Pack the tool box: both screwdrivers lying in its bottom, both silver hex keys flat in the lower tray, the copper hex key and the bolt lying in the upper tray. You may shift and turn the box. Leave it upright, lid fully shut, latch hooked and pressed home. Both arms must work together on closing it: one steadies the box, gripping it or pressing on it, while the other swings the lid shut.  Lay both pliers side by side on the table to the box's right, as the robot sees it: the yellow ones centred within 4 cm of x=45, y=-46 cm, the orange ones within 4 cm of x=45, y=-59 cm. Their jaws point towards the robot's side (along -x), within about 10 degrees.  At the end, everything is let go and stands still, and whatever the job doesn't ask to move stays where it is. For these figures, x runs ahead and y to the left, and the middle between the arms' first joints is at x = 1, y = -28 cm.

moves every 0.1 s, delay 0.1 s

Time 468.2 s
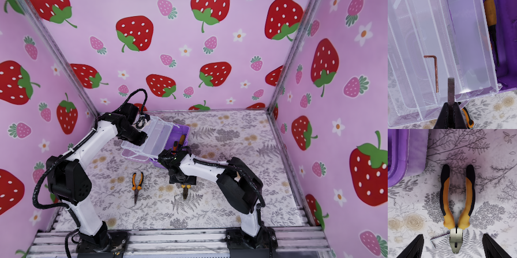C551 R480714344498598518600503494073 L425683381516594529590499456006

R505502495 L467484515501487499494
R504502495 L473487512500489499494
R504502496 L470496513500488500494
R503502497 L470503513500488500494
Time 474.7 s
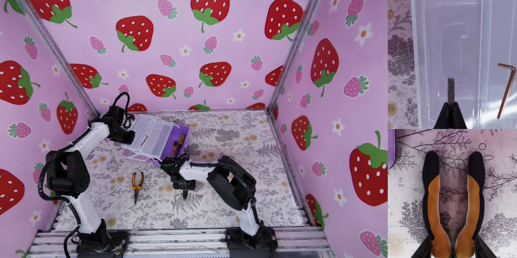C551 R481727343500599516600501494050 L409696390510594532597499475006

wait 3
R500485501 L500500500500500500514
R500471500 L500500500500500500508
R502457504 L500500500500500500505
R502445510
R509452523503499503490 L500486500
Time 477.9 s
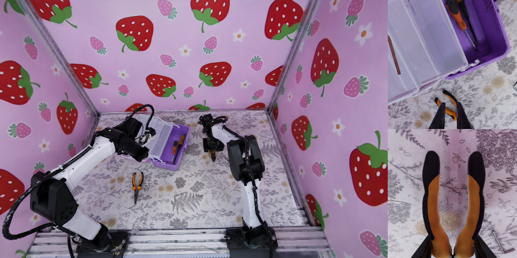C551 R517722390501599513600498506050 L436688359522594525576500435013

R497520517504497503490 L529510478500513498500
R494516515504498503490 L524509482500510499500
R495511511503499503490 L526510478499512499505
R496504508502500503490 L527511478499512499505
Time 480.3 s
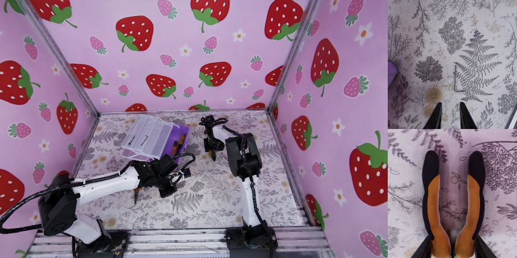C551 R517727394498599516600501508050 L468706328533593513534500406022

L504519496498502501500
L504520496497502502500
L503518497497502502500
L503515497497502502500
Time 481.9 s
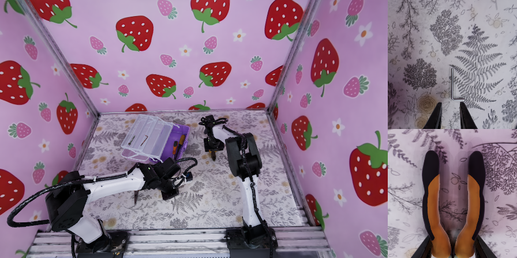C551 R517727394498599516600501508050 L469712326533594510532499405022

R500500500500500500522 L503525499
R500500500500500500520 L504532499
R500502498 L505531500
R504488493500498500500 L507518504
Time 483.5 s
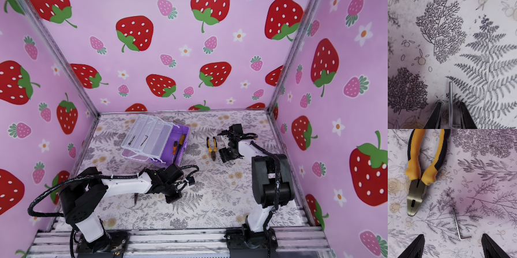C551 R535715379485593534593502536071 L472723327534594510531499405022

R501497495509489503460 L498502499
R504498490507490503473 L498502499
R504497492507491503494 L498502499
R501496493507492503500 L498502499
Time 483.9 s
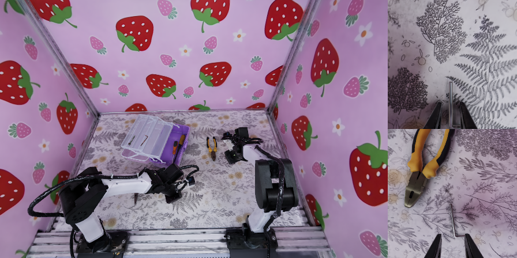C551 R537715377481591538590501544026 L472723327534594510531499405022

R500497493506492503500 L498502499
R500498492505493503500 L498502499
R501498493505493503500 L498502499
R499498493504495502500 L498502499
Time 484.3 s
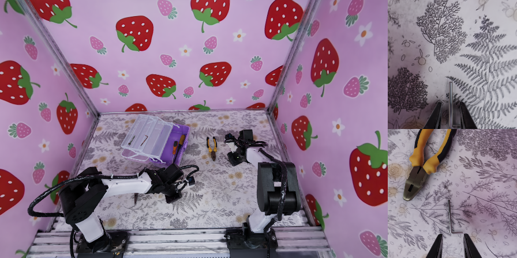C551 R538715376478589540588501548026 L472723327534594510531499405022

R497497495504496502500 L498502499
R495497496503497502500 L498502499
R495497497503497502500 L498502499
R495498496502498502500 L498502499500500501477
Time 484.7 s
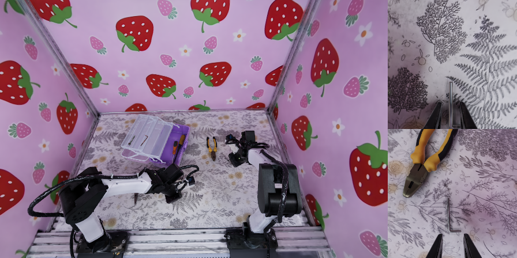C551 R539714376477588541587500550026 L472723327534594510531499405022

R495498496502498502500 L498502499500500501477
R496498497 L497502498499500502492
R497499499 L497503497
L497502497
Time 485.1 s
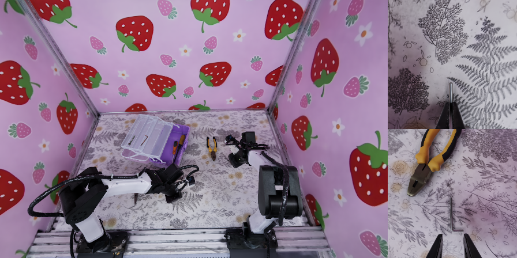C551 R538714375475587542586500551026 L472723327534593511531499405003

L497502497
L497502497
L497502497
L497502498
L497502498
L497502498
L497502498
L497502498
L498502498
L498502499
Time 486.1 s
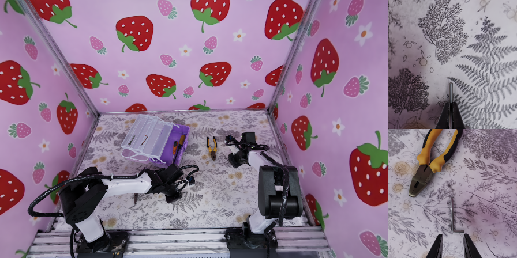C551 R537714375474587542586501551026 L472723327534594511531499405003

L498501499
L498501499
L498501499
L499501499
L498502499
L499501499
L499501499
L499501499
L499501499
L499501499
R498512504499501500500 L498487499
R496525508 L498473498
R496533509 L498459499
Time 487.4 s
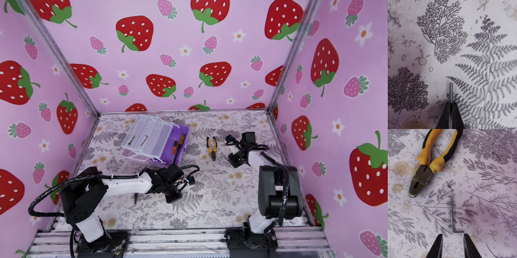C551 R537715376474587543586500551026 L471723326530595508531498405003

R495537509 L502447502502500497497
R496526508 L511435509505500492497
R498516510502502499500 L519426515508499488497
R499510508502503499500 L520424517509499487497
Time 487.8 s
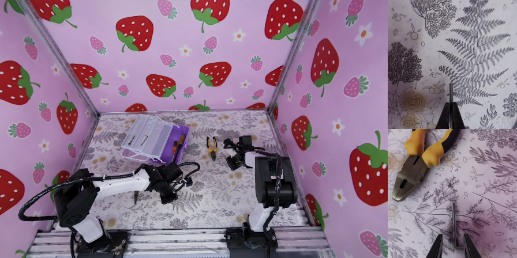C551 R536724377474587541586502552026 L466714323523597502531495405003

R500509506 L518426515508499488497
R500509503 L511435527508494489497
R501509502 L506443539508489489497
R501509500 L506456536508490489497
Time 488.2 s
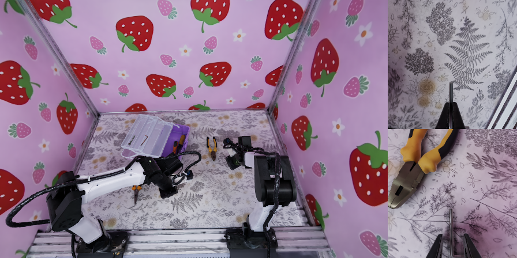C551 R536724378474586543586500551026 L467701325523597503533495406003

R500509500 L503464544509487489497
R500509499 L503470549510486489497
R500509499 L508471545510488489497
R501507499 L507472552511486489497
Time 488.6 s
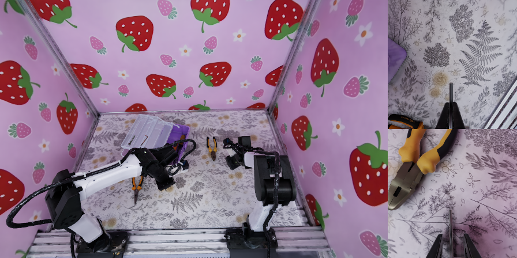C551 R536725378475587543586500550026 L463698333522597505545495411003

R501504500 L506472555512485489497
R501502500 L507472549512488490497
R500502499 L504471555513486490497
R500502499 L503471558513485491497
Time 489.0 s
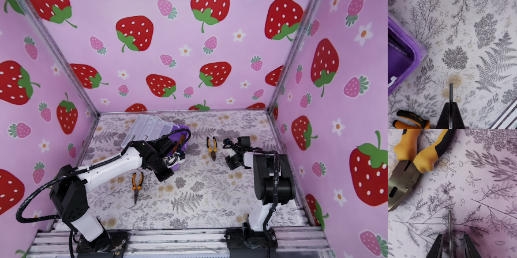C551 R536726378475587543587500549026 L460698342521598507555494417003

R500502499 L506471551513488491497
R500502499 L502472555514486491497
R500502498 L499471557513484492497
R500502499 L502471551514487491497
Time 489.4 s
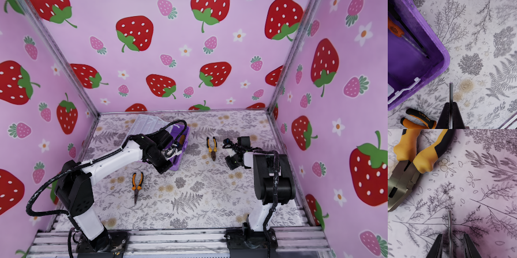C551 R536726378475587543587500549026 L458698351519598510565495424003

R500502499499499500473 L500471557514485492497
R500502499499499500473 L498471558514484492497
R502502499499500499490 L502470554514487492497
R504502499 L498470557514486493497
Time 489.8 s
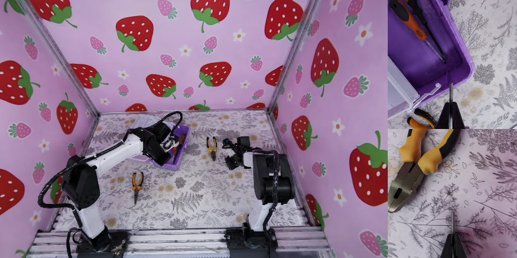C551 R535726378474586543586502550003 L455697362517598513576495435003

R503501499 L495470558514484494497
R503502499 L499470552515487493497
R503501499 L495471555515485494497
R503502499 L493470557514484494497
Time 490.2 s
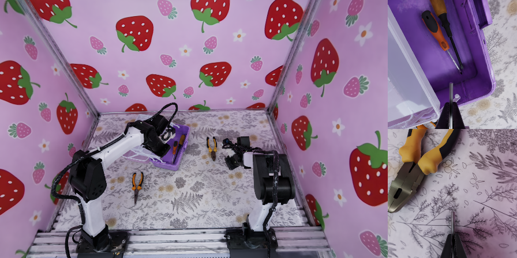C551 R535726378474586543586502550003 L453697370515598515582496443003

R503502499 L497469554515487494497
R502501498 L493470556515485495497
R502501498 L490470557514484495497
R501502498 L495469551514487495497
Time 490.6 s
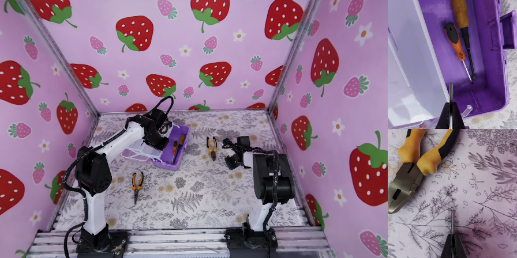C551 R535726379474586543586501550003 L451696381513598518589497454003

R501501498 L491474554514485495497
R501501498 L487478554513484497497
R501501498 L491478549514486496497
R501501498 L491486544514488497497
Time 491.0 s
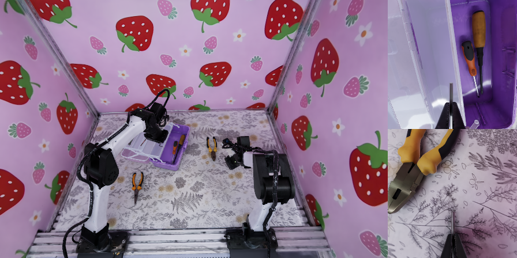C551 R535726379474587543586501550003 L448698391510597520594497465003

R501501498 L494490537514490497497
R501501498 L497491539515492496497
R501501498 L498489539515493496497
R501501498 L499487537516495495497
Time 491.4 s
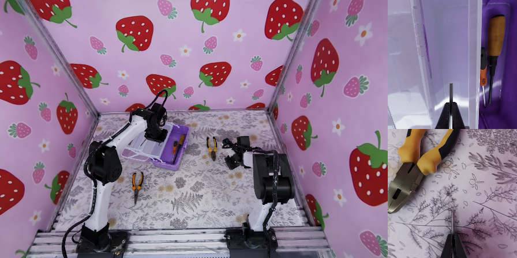C551 R535726379474587543586501550003 L446703393507598518596498471003

R501501498 L500485535517496495497
R501501498 L501487534517496495497
R500501498 L500489531515496496497
R500501498 L499491529514497496497
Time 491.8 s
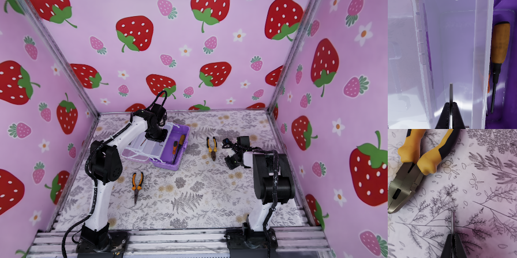C551 R535726379474587543586501550003 L446704395508597522596498472003

R501501498 L499494527513497497497
R501501498 L498497525512497497497
R500501498 L498498524511497498497
L497497523511497498497
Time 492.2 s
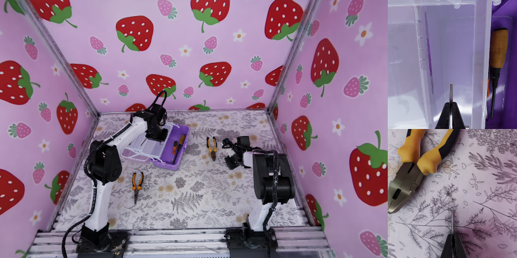C551 R535726379474587543586501550003 L447704396509597524596498473003

L497497522510497498497
L497497521509497498497
L497497520509497498497
L496497520509497499497
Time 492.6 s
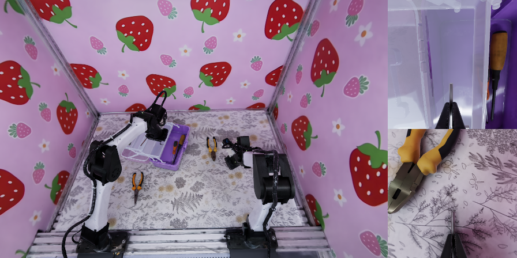C551 R535726379474587543586501550003 L447704397510596526596498473003

L496496518508498499497
L496496517507498499497
L496496516507498499497
L496496516507498499497
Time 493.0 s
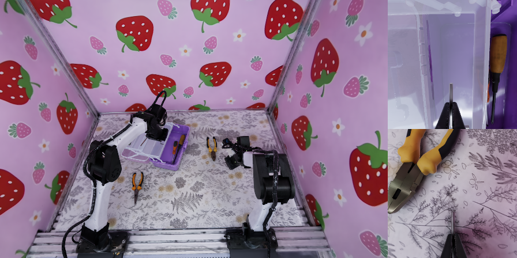C551 R535726379474587543586501550003 L447705398510596527596498473003

L496496515506498499497
L496496515506498499497
L496496515506498499497
L496496515506498499497
L497496514506498499497
L498496513506498500497
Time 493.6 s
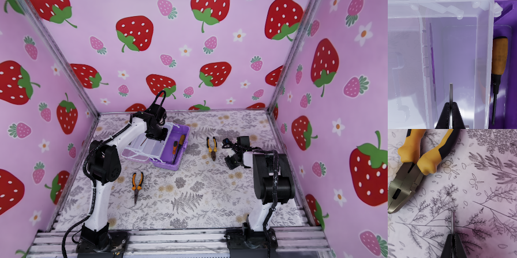C551 R535726379474587543586501550003 L446704399510595529596497474003

L499496511505499500497
L499497510505499500497
L499497509504499500497
L499497508504499500497
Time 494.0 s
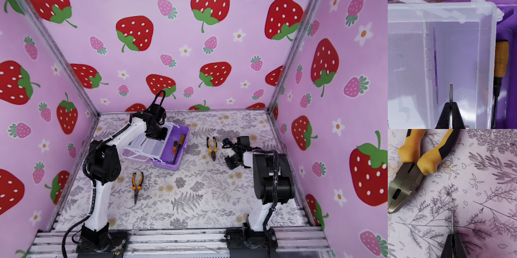C551 R535726379474587543586501550003 L446704400510595530597498474003

L499497507503499500497
L500497506503500500497
L500497505
L501497504
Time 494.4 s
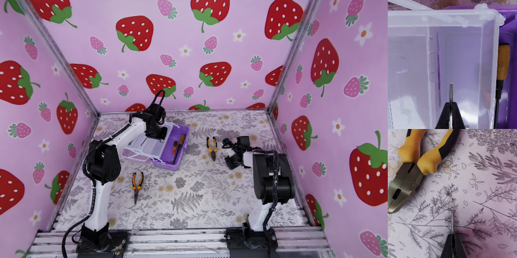C551 R535726379474587543586501550003 L446704401510594532597498475003

L501498502
L501498501
L501498501
L502498500
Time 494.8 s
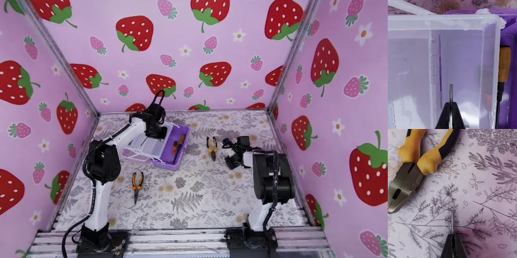C551 R535726379474587543586501550003 L446704401510594533597498475003

L502498500
L502498500
L502498500
L501498500
L501498500
L501498500
R501486499 L501498500500500500514
R501472499 L501498500500500500508
R500458499 L501498500500500500505
R497446502503499503497 L503497499
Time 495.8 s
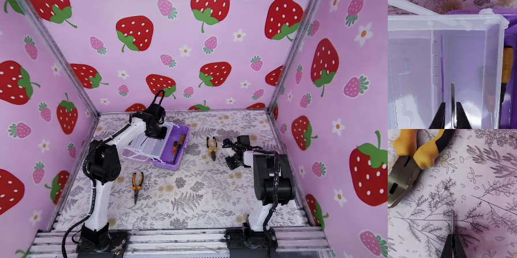C551 R537725375479591536587501549003 L445705402509594533597499475011

R492434511508498505497 L503483499
R490428516510498506497 L502469498
R477436517511499506497 L502456498
R464445517511499507497 L501448495
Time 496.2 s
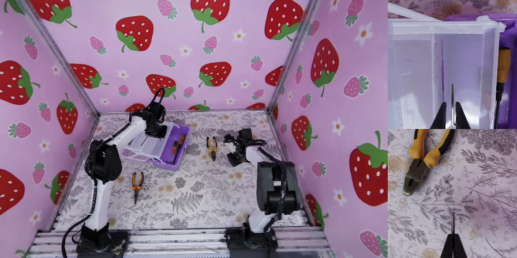C551 R538711375481591536588499548003 L446699403509594533597499475011

R465459514510499507497 L500462493
R459465517511501508497 L498468489
R456466522514503509497 L497470487496501501500
R461466524515503509497 L498475489497501500500
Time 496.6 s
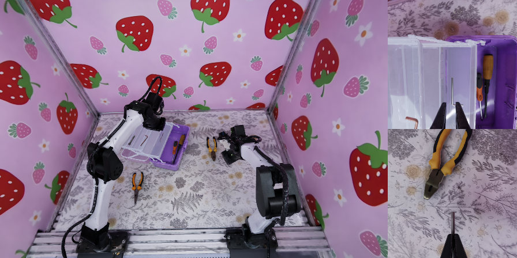C551 R529709374483593534588499548003 L446687404510593535597499476011

R455464527516503511497 L487477483
R453463531517505511497 L476482476499501500500
R460464531517504511497 L477481479
R453466531516503512497 L473470484507500496500
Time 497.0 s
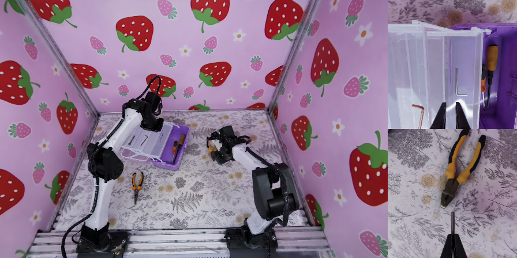C551 R518707374483591538588497547003 L439688397505596527597501476011

R451469530515504512497 L474466489513501494500
R457470529514504512497 L480474490511501495500
R450468528515503513497 L479476492512502495500
R448467529515504513497 L478479494512502494500
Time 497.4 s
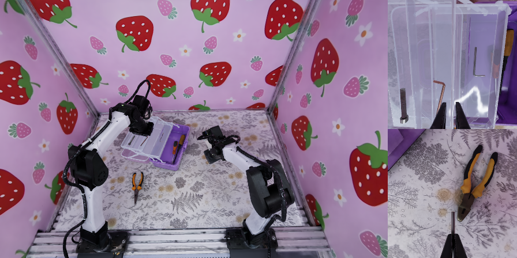C551 R510707376484590540589496545003 L431685393506595532597501477011

R455467529515504513497 L482483491509503495500
R448467527515503514497 L477479492511502495500
R447467527514504514497 L476478491513503495500
R453467527514503514497 L483481490510503495500
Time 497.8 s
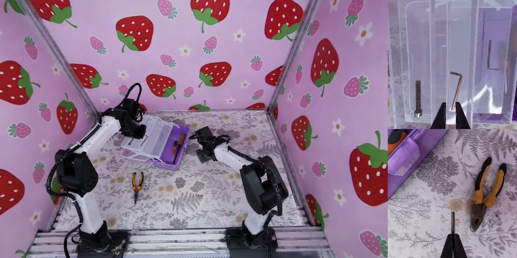C551 R501706378486589544591494542003 L422687388507594533597501477011

R447467525514503514497 L479480490511503495500
R446467524513504514497 L477481491512503495500
R452467524513503514497 L483485489510503496500
R447467522512502515497 L478483489510503496500
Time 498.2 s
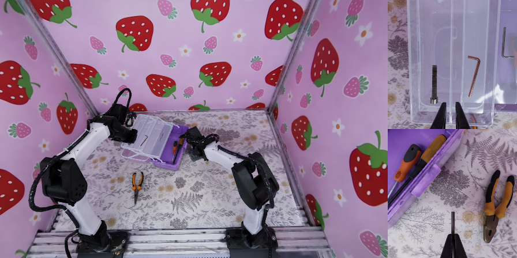C551 R490705380486587548591492540003 L412687383508593536598500478011

R446468521512503515497 L477483490512504496500
R452468522511503514497 L484485490510504496500
R447469519511503514497 L479484489510503497500
R446469518511503514497 L478484489511504497500
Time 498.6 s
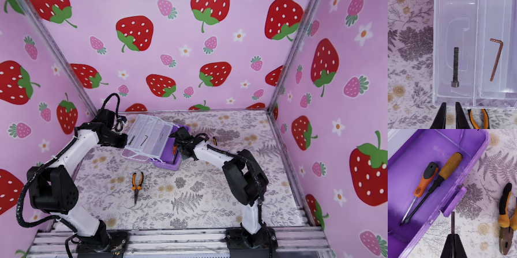C551 R480704383486585552592492538003 L403687380509591540598500479011

R453469517510503514497 L484486489510504497500
R449470515509502514497 L479486488510503497505
R447470516509503514497 L478486488511504497505
R453470516509503514497 L485488490510505497500
